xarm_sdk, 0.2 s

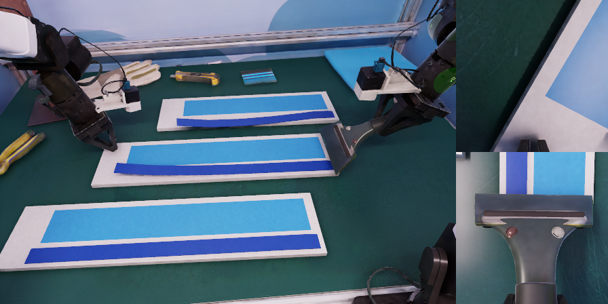R 304 -342 99, 6 40 -92, 100 -2 5, 29. L 378 206 25, 0 -29 -96, -87 -48 15, 7. Camera -98 -37 462, 70 -2 -71, -6 -100 -3
right.set_servo_cartesian([304.3, -341.9, 98.6, 176.8, -23.6, 90.0])
right.set_gripper_position(263)
left.set_servo_cartesian([377.9, 205.5, 24.9, 171.2, -14.7, -58.8])
left.set_gripper_position(66)

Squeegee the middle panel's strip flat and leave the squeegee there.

right.set_servo_cartesian([305.2, -341.3, 81.6, 177.2, -20.8, 89.4])
right.set_gripper_position(203)
left.set_servo_cartesian([371.9, 213.2, 14.8, 171.1, -11.8, -58.7])
left.set_gripper_position(61)
